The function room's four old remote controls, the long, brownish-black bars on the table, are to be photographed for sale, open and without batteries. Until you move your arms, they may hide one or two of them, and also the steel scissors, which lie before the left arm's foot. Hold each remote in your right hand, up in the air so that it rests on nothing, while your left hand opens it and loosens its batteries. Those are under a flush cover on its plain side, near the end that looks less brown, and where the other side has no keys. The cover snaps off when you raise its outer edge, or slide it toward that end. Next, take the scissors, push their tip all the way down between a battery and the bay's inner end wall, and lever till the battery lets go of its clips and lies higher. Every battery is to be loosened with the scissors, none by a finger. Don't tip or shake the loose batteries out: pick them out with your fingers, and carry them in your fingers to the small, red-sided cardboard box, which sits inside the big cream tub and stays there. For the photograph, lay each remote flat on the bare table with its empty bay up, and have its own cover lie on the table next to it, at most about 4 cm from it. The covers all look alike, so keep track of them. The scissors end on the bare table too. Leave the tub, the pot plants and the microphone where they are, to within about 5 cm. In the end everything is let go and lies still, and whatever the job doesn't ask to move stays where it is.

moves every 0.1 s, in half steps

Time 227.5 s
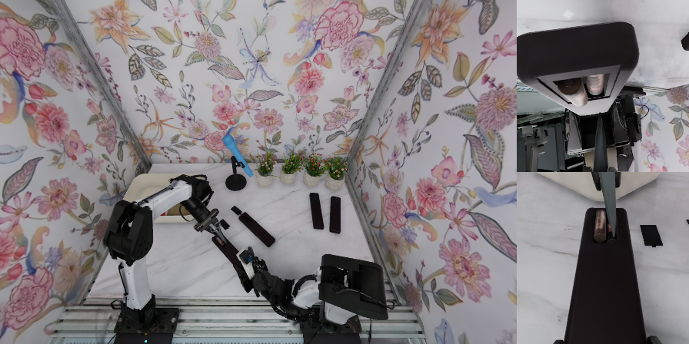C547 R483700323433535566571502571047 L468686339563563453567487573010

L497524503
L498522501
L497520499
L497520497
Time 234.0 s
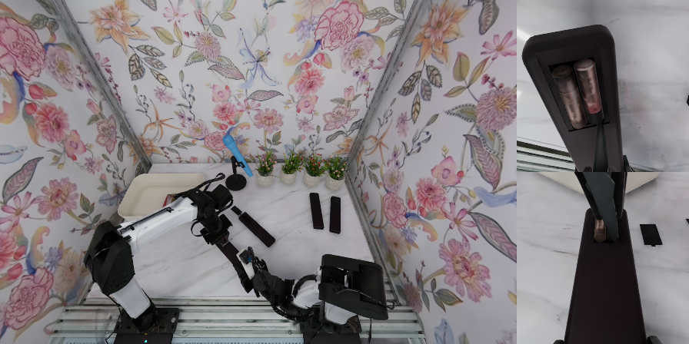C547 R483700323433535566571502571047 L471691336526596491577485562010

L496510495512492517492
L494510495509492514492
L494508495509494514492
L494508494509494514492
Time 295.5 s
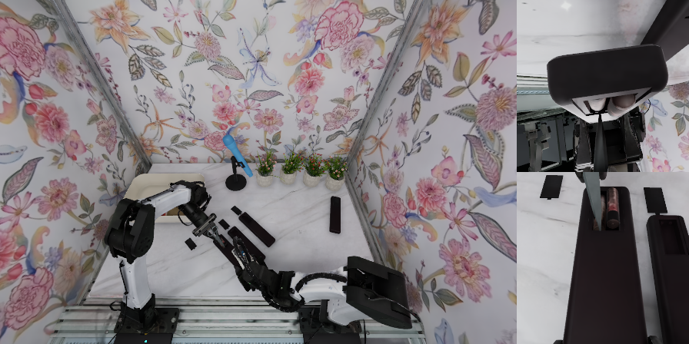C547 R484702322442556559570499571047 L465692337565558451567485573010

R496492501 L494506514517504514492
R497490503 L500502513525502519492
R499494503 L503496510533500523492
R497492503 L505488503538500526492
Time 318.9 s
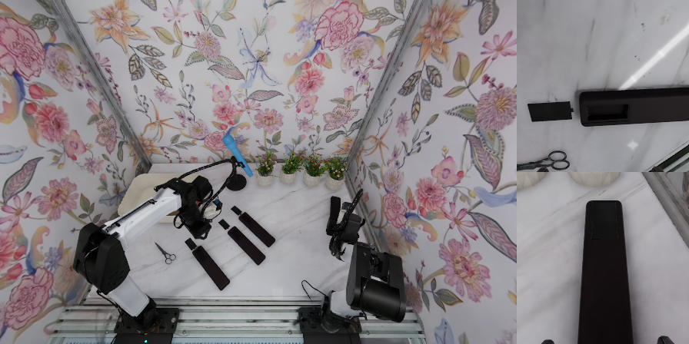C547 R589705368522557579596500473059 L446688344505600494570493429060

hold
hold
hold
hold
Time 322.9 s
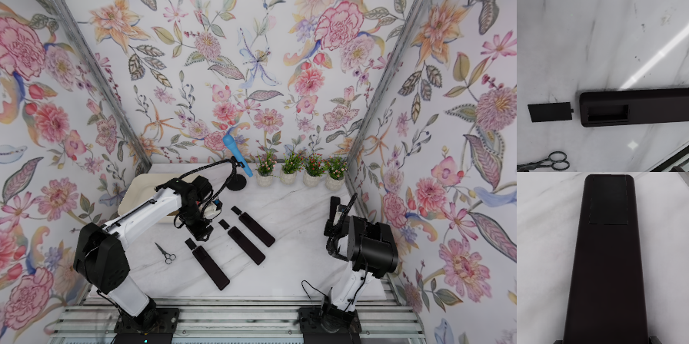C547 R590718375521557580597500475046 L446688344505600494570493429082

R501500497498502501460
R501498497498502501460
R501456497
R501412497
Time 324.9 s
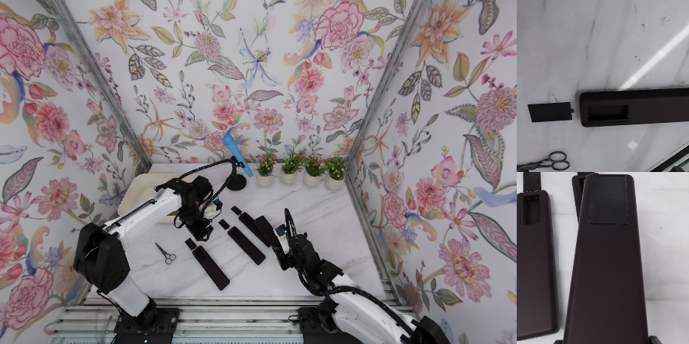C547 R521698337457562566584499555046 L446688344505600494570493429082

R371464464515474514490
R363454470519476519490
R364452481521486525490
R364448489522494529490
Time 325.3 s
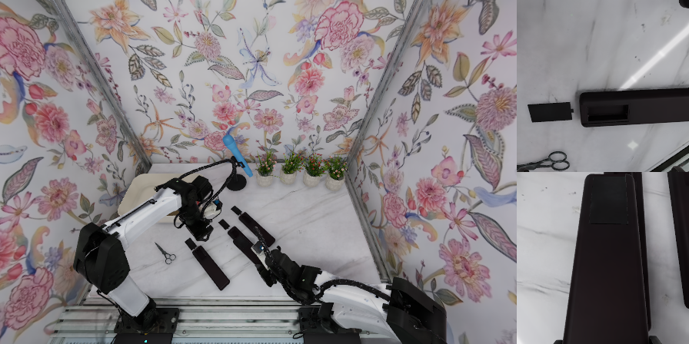C547 R502706324448568552568496573047 L446688344505600494570493429082

R369450498521506533490 L530510495
R372454501520512536490 L560520489
R402442515518516538490 L586528485
R429430527517516539490 L598530485
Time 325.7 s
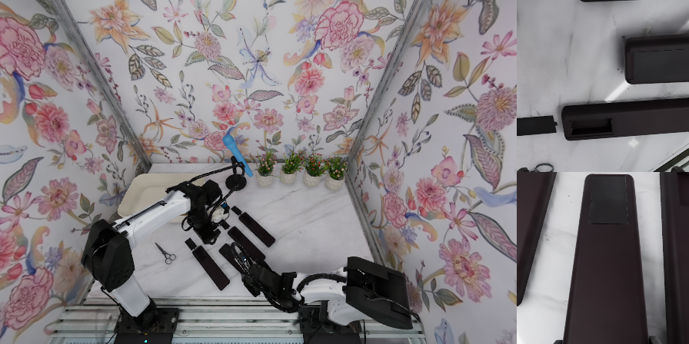C547 R490710319447567552566494575047 L454692341503600493569493428082

R450420535516516537490 L568518495504494499500
R455424531515514533490 L540502506505492496500
R460432527512510530490 L516490512505492496500
R462436525511510528490 L509490510505494496500
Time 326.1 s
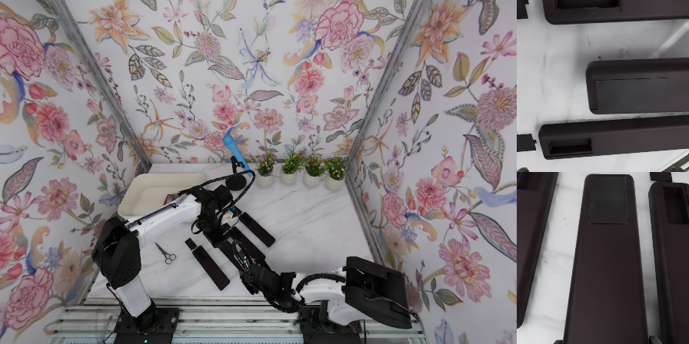C547 R488708320446563556568495573047 L460694340503600493569493428082

R464442520510506524490 L509490508503496497500
R475456514508504518490 L506492506
R485474507504502511490 L506492505
R494488502502500506490 L503496503
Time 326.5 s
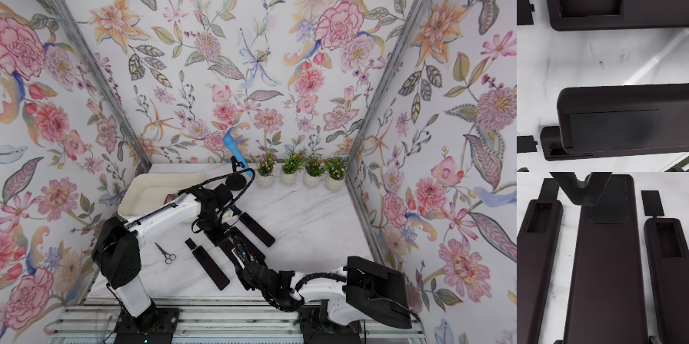C547 R484702323442556560571498570047 L460693341504600494570493429082

R497494499
R499496498
hold
hold
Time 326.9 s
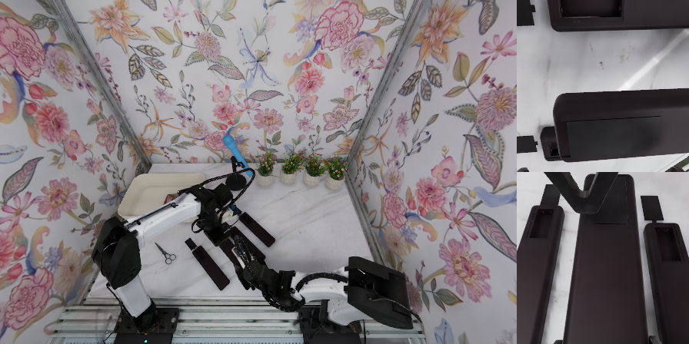C547 R484700323441554560571499570047 L461693341504600495570493429082

R499504498
R499504498
R499504498
R499504498
R499504498
R499504498
R499504498 L509520495495502506500
R501504497 L516540491489504512500
R499504498 L514546491489504512500
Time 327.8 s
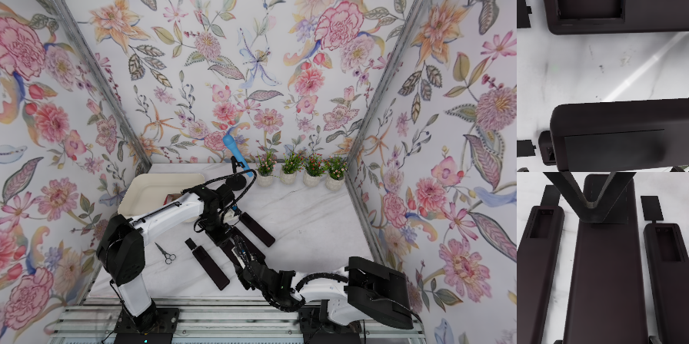C547 R484700323441554560571499570047 L461695342503600493571493430082

R499504498 L506542492494502508500
R499504498 L500528494
L496530495
R496496501 L492528496
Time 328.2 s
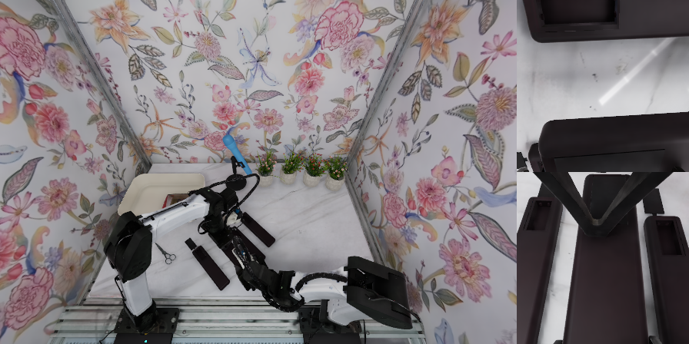C547 R485702323443556559571498570047 L463700341501599490570492429082

R496492501 L489520499
R494488502502500506490 L486516502
R494488502502500506490 L483514505
R494488502502500506490 L480514509
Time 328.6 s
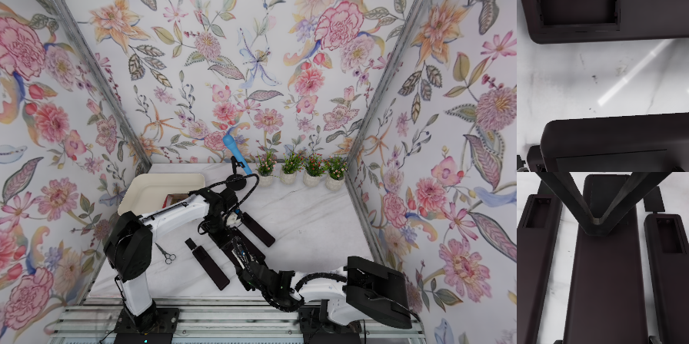C547 R485702323443557559571498571047 L463700341502599490570491429082

R494490502 L478514511
R494490502 L476514512500502506500
R496490501 L475514514500504506500
R496490501 L475510514502504508500
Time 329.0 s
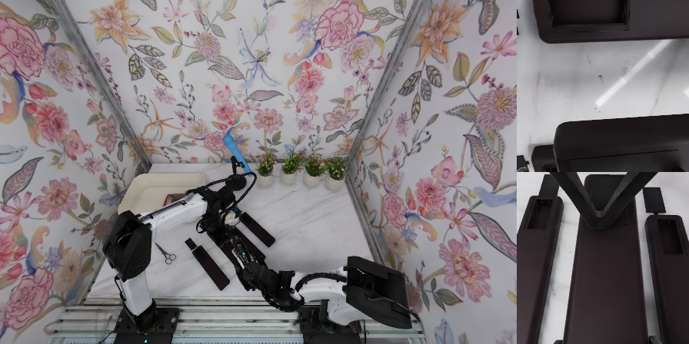C547 R484702323442556559571498571047 L461700343504599489571489430082

R496492501 L475506514502504508500
R497492503 L475504514501504510500
R499494503 L473502515501502510500
R501496502 L475506514503502510500
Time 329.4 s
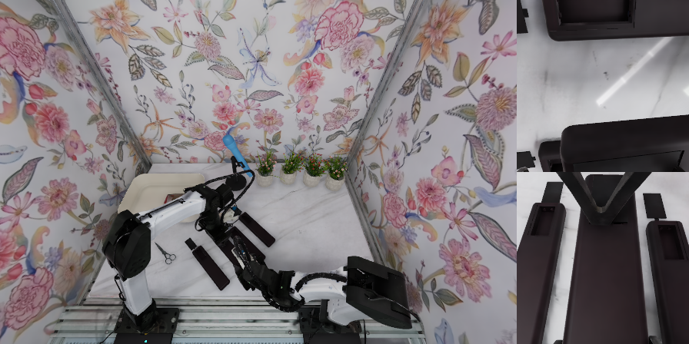C547 R484701323441555559571499571047 L460699344504599488570489430082

L478510511503502510500
R504504499 L483512507503504510500
R504504501 L483512507503504510500
R504504501 L483512507503504510500
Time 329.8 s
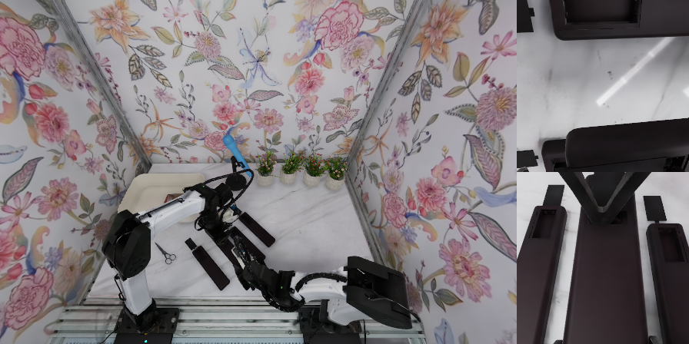C547 R483701323441554559571500571047 L460699344504599488571489430082

R504504501 L483512507503504510500
R504504499 L485512505502504508500
R504502501 L487510504502502508500
R504502501 L487510504502502508500
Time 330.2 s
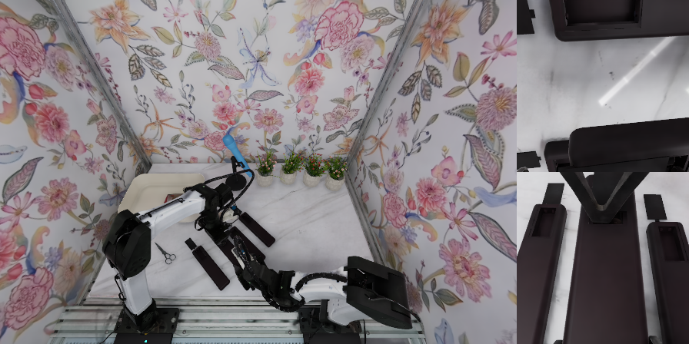C547 R483701323441555559571500571047 L460699344503599489570490429083

L487510504502500508500
L486508502502500508500
L486506502502500508500
L494504495
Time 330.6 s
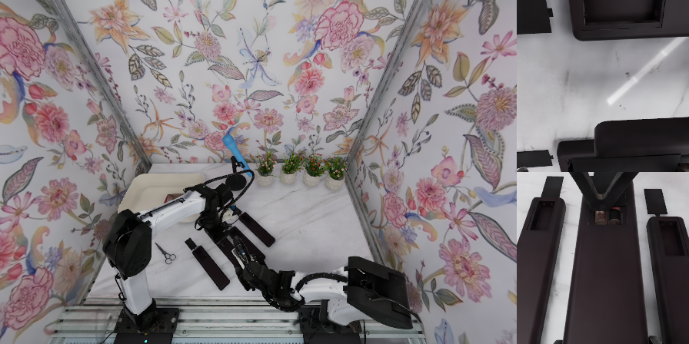C547 R484702322442556559570499571046 L458700346499600492570495428083

R499494503 L501502491
R497494503 L505500488493498498500
R497494503 L505500488493498498500
R497494503 L505500488493498498500
R497494503 L503500489495498497500
R497494505 L503498491495500497500
R497494505 L503498491495500497500
R497494505 L503498491
R497494505 L503498491
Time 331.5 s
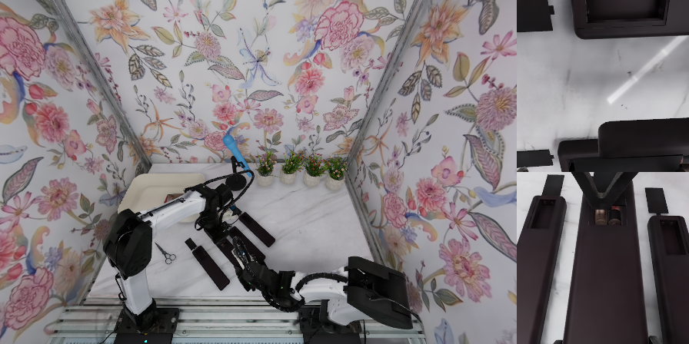C547 R484702322442556558570499571047 L457700346498600491570495429083

R497494505 L504498492
R499494504 L502498493
R497494505 L509500503498500492500
R497494505 L516502512498500488500
R499494503 L516504516501500483500
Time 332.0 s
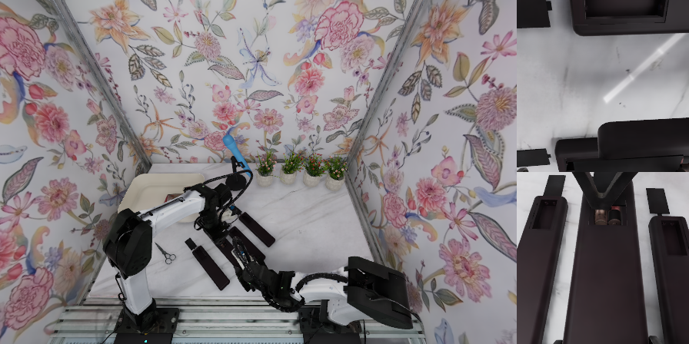C547 R484702322441556558570499572047 L457700346500599489571492430083

R499494503 L515504520504500480500
R499494503 L515502520505502484500
R497496503 L514502519509504489500
R497494503 L514498519510504493500
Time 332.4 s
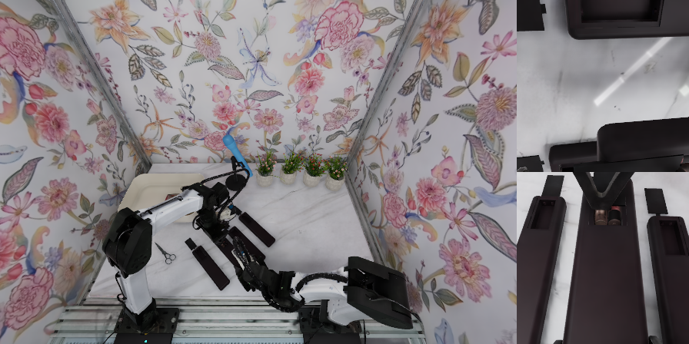C547 R484702322442556559570498571047 L457701346505599486571487431083

R496494501 L512500519511504494500
R496496501 L512500519511504494500
R497498499 L514500517511504494500
R496498499 L511498515509504495500
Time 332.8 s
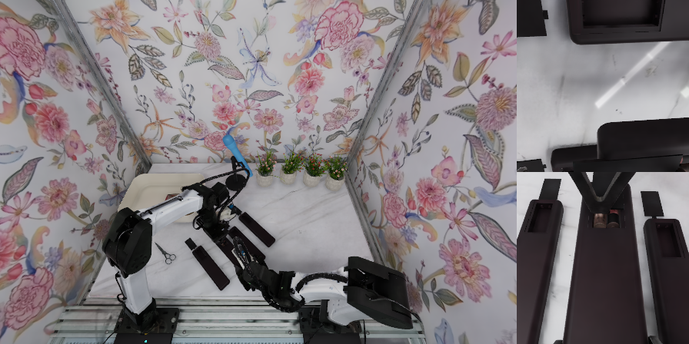C547 R484701323442555560571498570047 L458701347506599487571487430083

R495498497 L509498514509502495500
R495500497 L508496512507500496500
R495500497 L507496510506500498500
R494500495 L505496509506500498500
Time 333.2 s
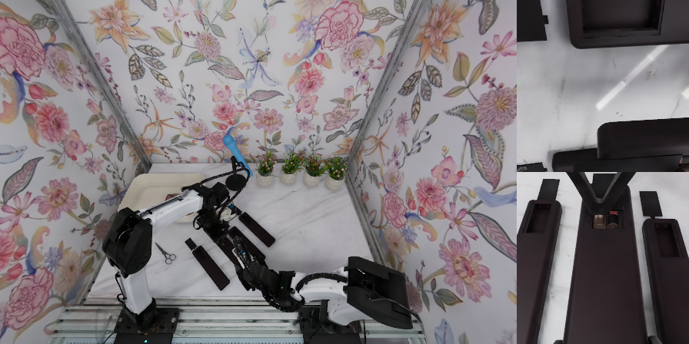C547 R484701323442555560571498570047 L458702347507599488570487430083

R494498495 L502494508
R494500495 L504496507
R494498495 L504496505
R494500495 L503496503
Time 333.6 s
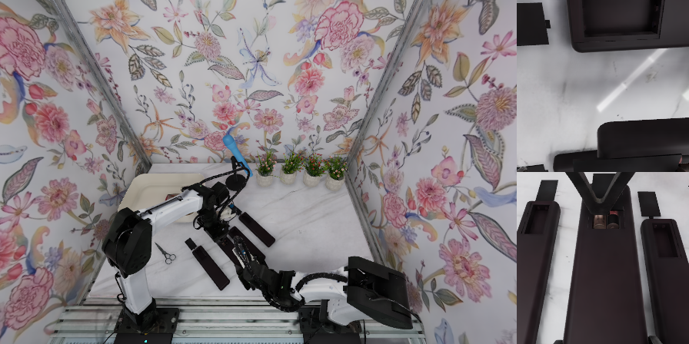C547 R485701323443555561572498570047 L458701348507599489570487430083

R494500495 L503496503
R496500495 L503496503
R496500495 L501498502
R496500495
R496502495
R496500495 L501498502500500500495
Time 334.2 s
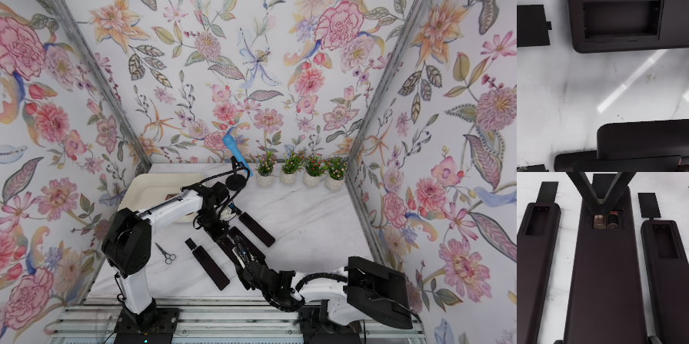C547 R484701323442555561572499570047 L458701348507599490570487430082

R496502495 L501498502500500500495
R497502497 L501498502500500500492
R497502497 L499498504502500499492
L499500504502500499492
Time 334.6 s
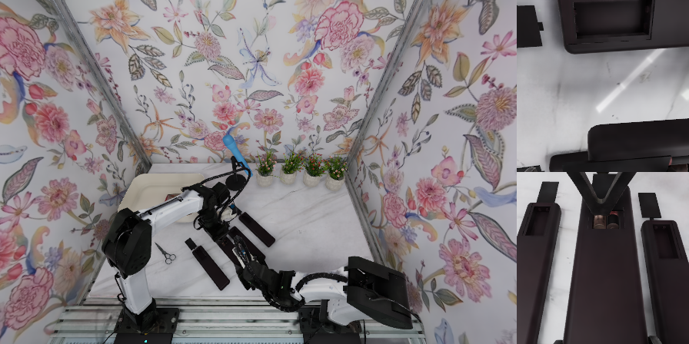C547 R484701323442555561572499570047 L459701347508599489569486429072

L497500505503498501492
L495500506503498501492
L496500508503498501492
L495500506503498501492
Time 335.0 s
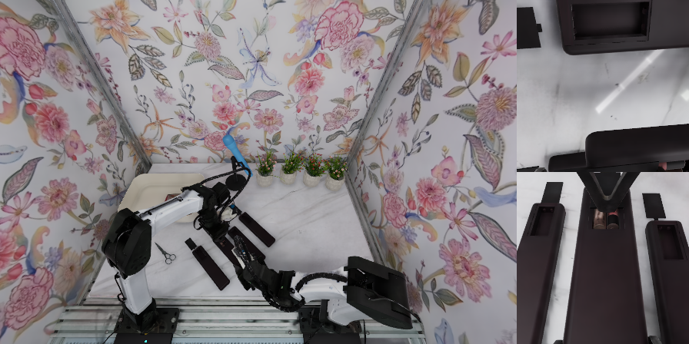C547 R484701323441555559571500571047 L459701347509599489569486429061

L495500506503498501492
L495500504501498502492
R505500503 L494500500499500503492
R505500503 L493500498499500503492
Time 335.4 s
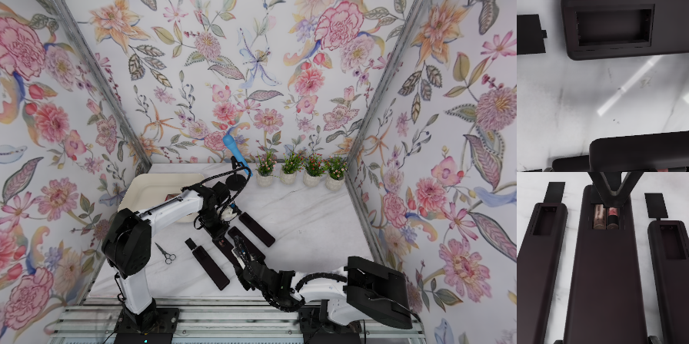C547 R483701323440555559570500571047 L460701348509599491569487429053

R505502503 L495500497499500503492
R505502503 L495500497499500503495
R505502503 L495500497499500503506
R505502503 L495484497
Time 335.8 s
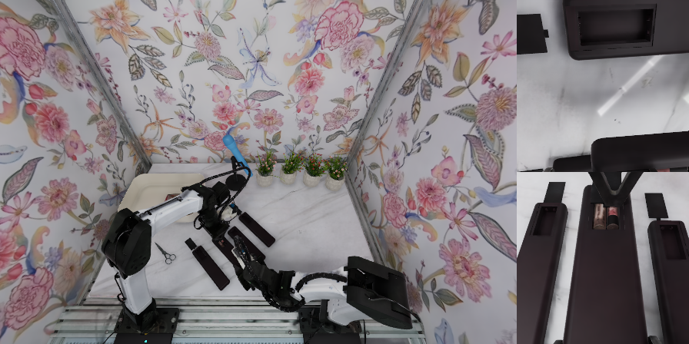C547 R483701323440555559570500571047 L459701348508599491569488429053

R505500503 L495470497
R505502503 L484460509
R506506500 L472458517501500502500
R509514495498500492490 L446472536504500505500
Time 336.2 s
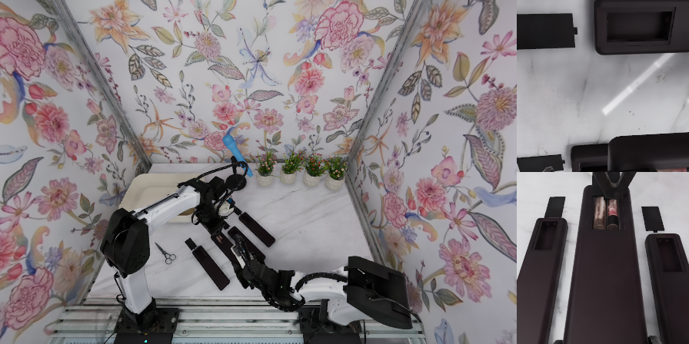C547 R482698324439551561571501570047 L457697351506600493571491430053

R513522494497500490490 L430488550504502507500
R517528493494500489490 L438530543502506506500
R517530495494500489490 L455570531499508504500
R518530496494500487490 L486612509496512499500
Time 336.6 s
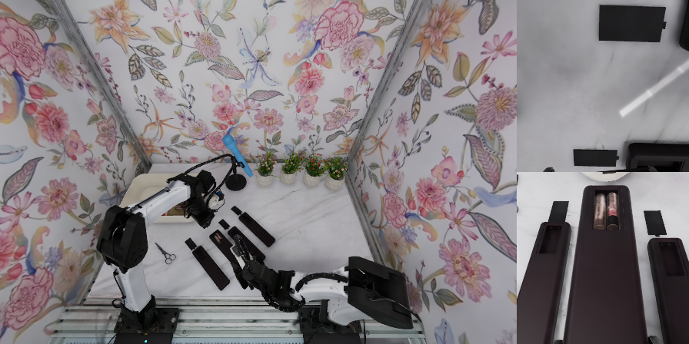C547 R482697323439550561571501570047 L443700361500600500574500433053

R518530496494500487490 L506638492492512496500
R518526496494500489490 L516614491494510494500
R513520496496500493490 L523582499497508490500
R510516497 L524540503501506489500
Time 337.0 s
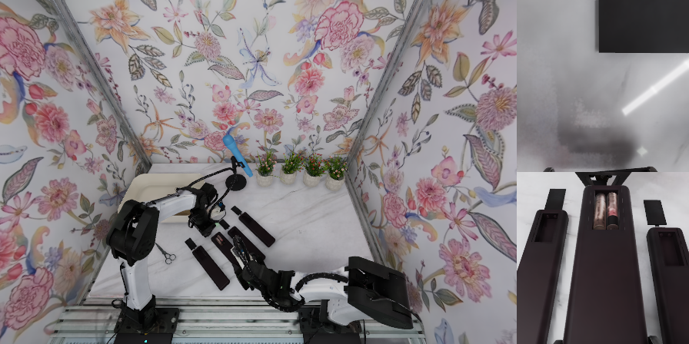C547 R483700323440554560571500571047 L442716361498600498573500431053

R508512498 L522520497499506490500
R506508498 L519514486493506492500
R502504499 L515512481489506493500
L514512477489506493500
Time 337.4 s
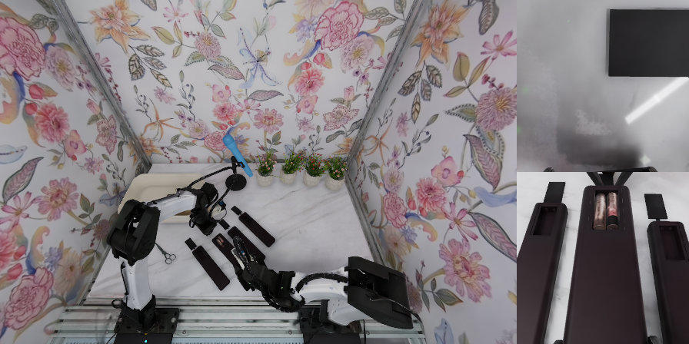C547 R484701322441555559570499571047 L443717363500600502572501431053

L513512475487506494500
L512512477490506495500
L510510480490504495500
L509506482492502496500
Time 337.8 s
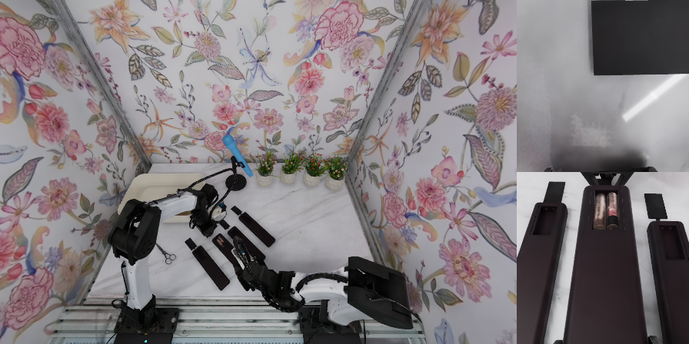C547 R484701322441555559570499571047 L444718362501600499571498430053

L506502487
L504500492
hold
hold
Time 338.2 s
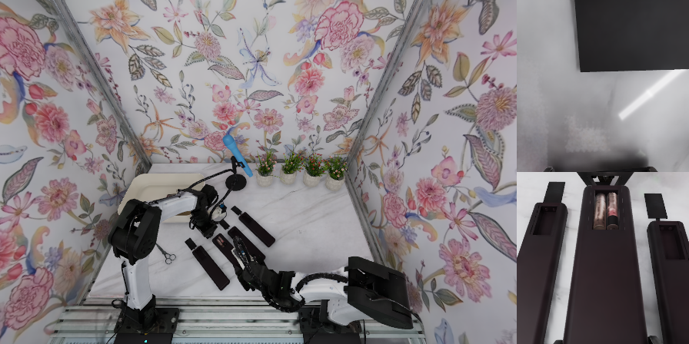C547 R484701322441555559570499571047 L444719360502600497571496430053

hold
hold
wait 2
L499498503501500502514
L499498503501500502514
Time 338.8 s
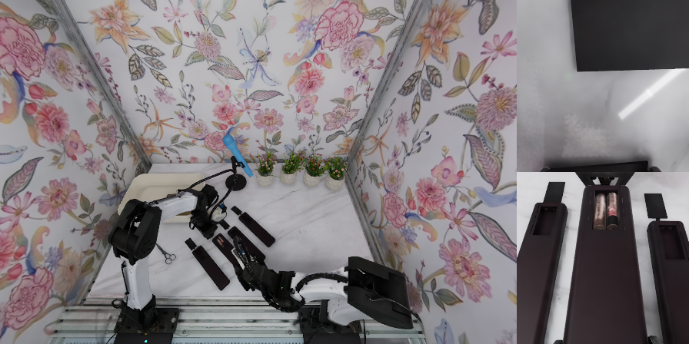C547 R484701322441555559570499571047 L444719360502600496571496430057

L499456503501500502509
L499412504
L500372506
L500346506506498498500
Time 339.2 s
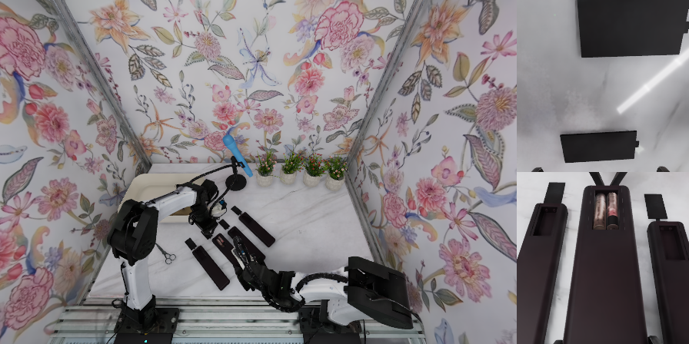C547 R483701322441555559570500571047 L445709361502600495571495430066

R500498500 L488358476511478501500
L477382448513456502500
L467426424514432504500
L462460420518416505500
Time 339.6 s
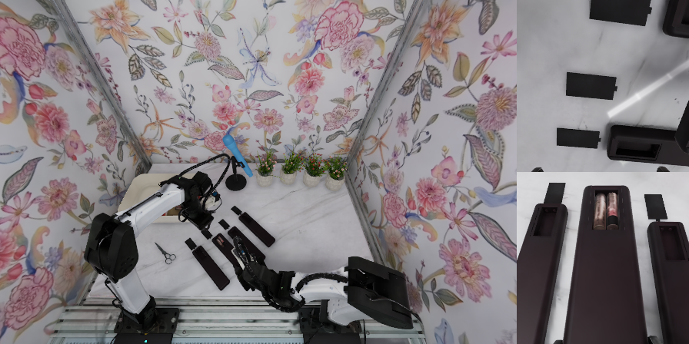C547 R483701322441555559570500571047 L443693353503600502583499444066

R498500501503500501490 L452488429523406505500
R496500501506500505490 L449498447529400505500
R494502502508498506490 L442504470535396506500
R494502502511498507490 L436508483540396506500
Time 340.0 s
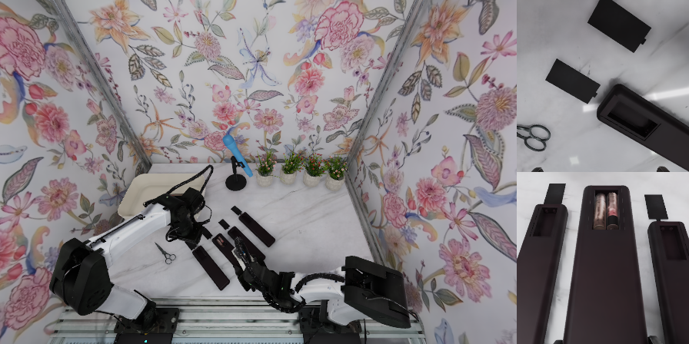C547 R483702322440553560570500571047 L435695340496600508599506486066

R495496504508500506490 L427514488542396506500
R493490504508500506490 L421516489542396506500
R492488502508500504490 L418516493542396506500
R496492501507500502490 L414514494542394508500
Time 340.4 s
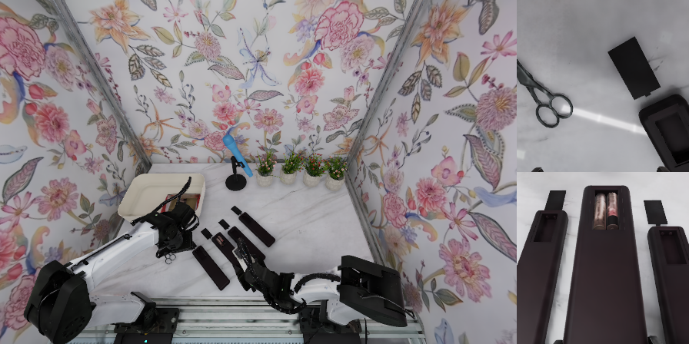C547 R483701323439550561571501571047 L426699334487598516596508527066

R498496501 L412518488542394506500
L413518484540396506500
L437508495533424504500
L463496510525452505500
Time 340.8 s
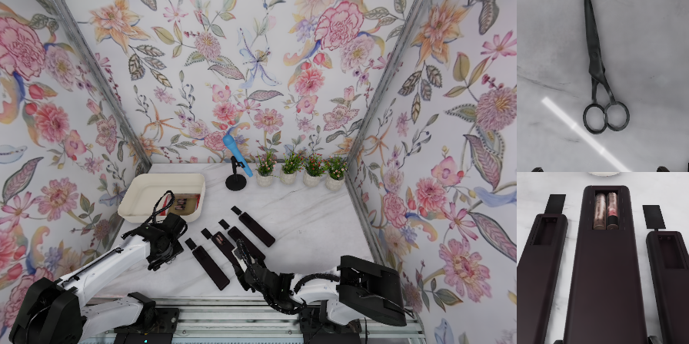C547 R483701323438549562571499571047 L414704328475595519571505570066

L481488519520476504500
L485488518516486505500
L485488513512490505500
L487490512512492505500
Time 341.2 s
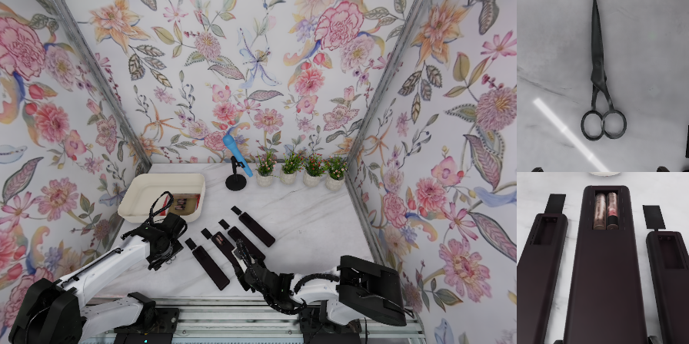C547 R483701323439549562571499571047 L413704329474594521567502575066

L488492510509494503500
L492494507505496503500
L494498502
hold
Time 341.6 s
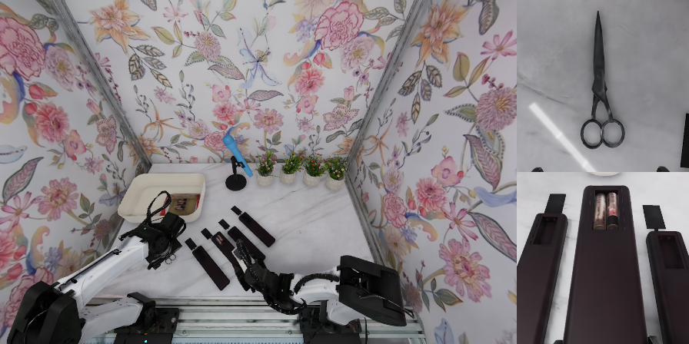C547 R483701323439549562571499571047 L412703330472593524564500577066

hold
hold
L472504538526498523481
L443506577554494546481
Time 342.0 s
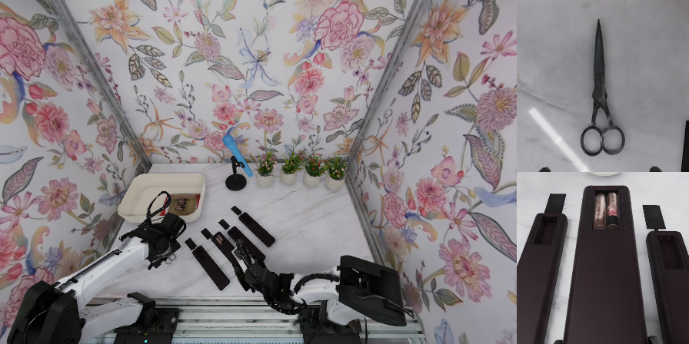C547 R483701323439549562571499571047 L409704332467590528563499577053

L429520586564494557489
L429522588564496557500
L447526570547500548500
L461526555533504538500
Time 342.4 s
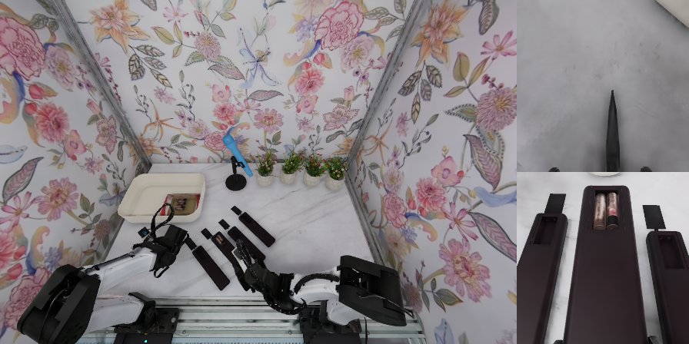C547 R483701323439549562571499571047 L399712338446572543562500578047

L477520541524504524500
L489518531517504514500
L498512526513504508500
L500510521508502506500
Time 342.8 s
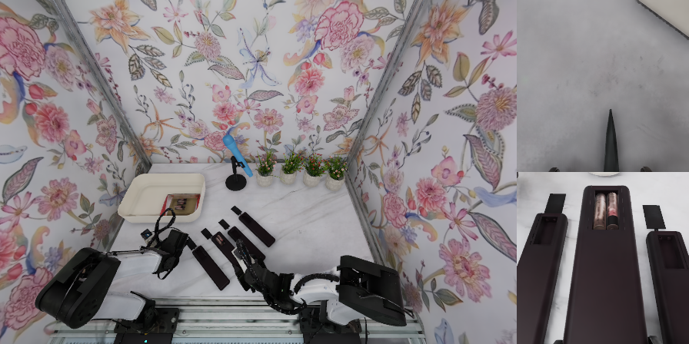C547 R483701323439549562571499571047 L396717341440564548563500578047

L499510511
L499512504501502504500
L501508502
L501506502
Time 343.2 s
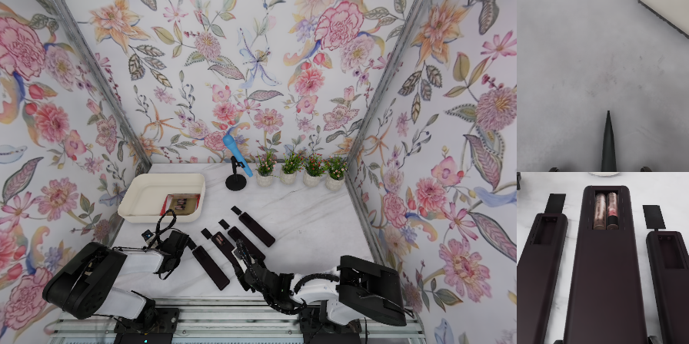C547 R483701323439549562571499571047 L396719341439562549562500578047

L501502504
hold
hold
hold
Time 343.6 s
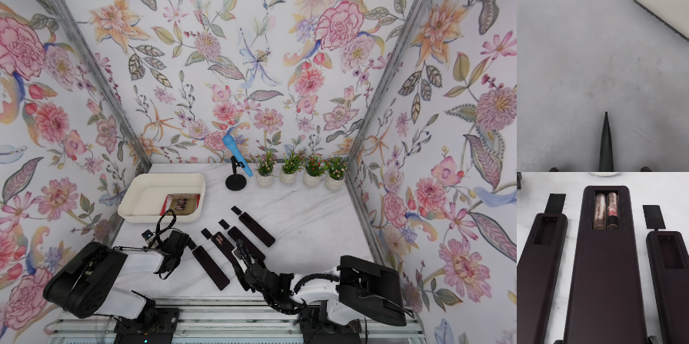C547 R483701323439549562571499571047 L396719342439562549562499578047

hold
hold
hold
hold
